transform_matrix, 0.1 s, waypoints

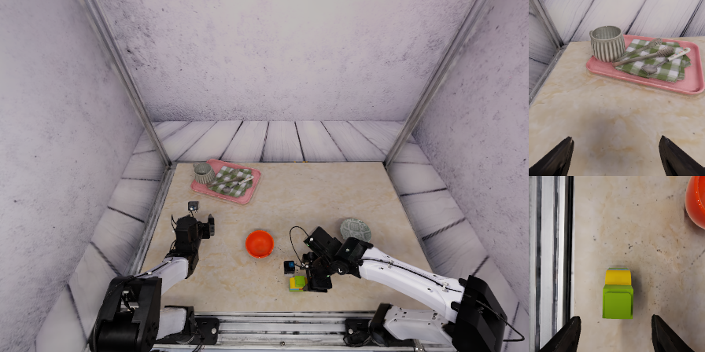R 137 -77 107, -2 40 -92, 100 4 -1, 59. L 358 309 112, 90 8 -44, 6 -100 -7, 75. Camera -95 51 895, 65 1 -76, 1 -100 0
right matrix: -0.030 0.999 -0.021 0.137 0.918 0.036 0.396 -0.077 0.397 -0.007 -0.918 0.107; gripper: 0.059
left matrix: 0.440 0.055 0.897 0.358 -0.041 -0.996 0.082 0.309 0.897 -0.073 -0.435 0.112; gripper: 0.075

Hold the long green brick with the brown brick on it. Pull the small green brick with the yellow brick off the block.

right matrix: -0.116 0.992 -0.041 0.139 0.694 0.111 0.711 -0.097 0.711 0.055 -0.702 0.135; gripper: 0.060
left matrix: 0.464 -0.346 0.816 0.306 -0.220 -0.937 -0.272 0.237 0.858 -0.053 -0.511 0.100; gripper: 0.060
